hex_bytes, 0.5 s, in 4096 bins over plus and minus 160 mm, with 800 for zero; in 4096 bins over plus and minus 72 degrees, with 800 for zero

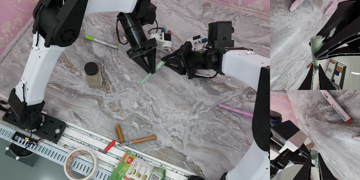R 103 616 404, -76 56 34, 43 82 -39, 16. L 51 615 368, 41 51 -75, 40 -84 -36, 10. Camera 703, 0 90 44, 100 0 0

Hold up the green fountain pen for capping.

7F58018077FC7F3806FFF8037FE7FD8008097FEFFF
